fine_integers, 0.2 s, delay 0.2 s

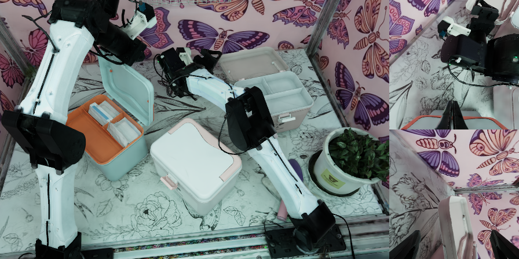R 578 -137 118, 63 -74 -21, 0 -28 96, 85. L 465 91 270, 38 -41 -83, -75 -66 -2, 0. Camera -128 5 782, 55 -6 -83, -10 -99 0
57784,-13694,11760,17697,4762,6329,8453,46508,9092,26989,25596,-11632,7922,0

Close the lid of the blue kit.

57429,-14304,10041,17287,4551,5828,8494,46452,9213,26965,25638,-11602,7882,0
